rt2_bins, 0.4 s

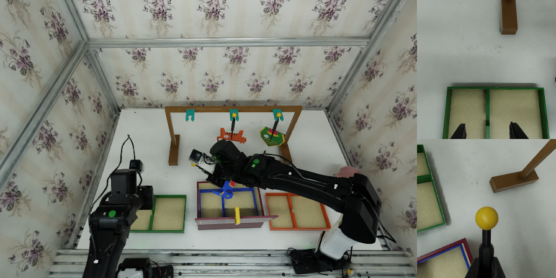R 297 65 189, 49 52 -70, 85 -46 26, 11. L 238 281 181, 63 -6 -78, -10 -100 0, 38. Camera -109 95 891, 61 -6 -79, -10 -99 0

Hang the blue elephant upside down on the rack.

0 151 136 141 167 101 97 255 128 128 128 128 128 128 154
